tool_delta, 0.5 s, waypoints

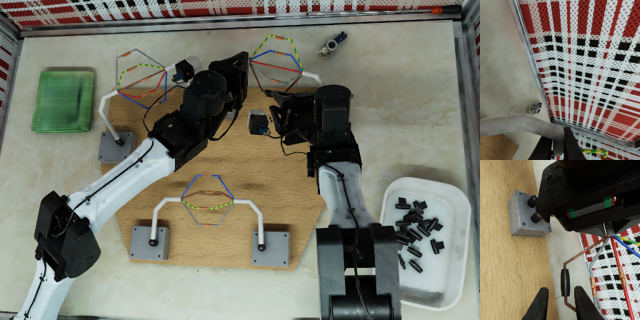R -42 823 349, -60 45 66, 23 -69 69, 25. L -106 788 431, 37 35 86, 11 -94 33, 10. Camera 942, -14 95 26, 99 14 0

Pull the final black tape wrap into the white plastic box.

R488504527499500500497 L500502499499501500490
